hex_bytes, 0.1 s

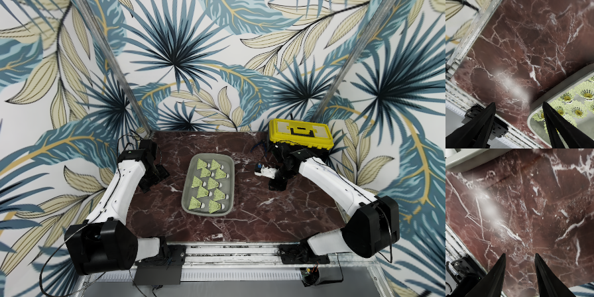R 247 667 310, -14 99 5, 42 2 91, 45. L -289 639 302, -11 99 12, 71 0 71, 74. Camera 798, 1 78 62, 100 -2 0

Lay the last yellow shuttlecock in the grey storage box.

7F38057FC806804809837800800800800800800386
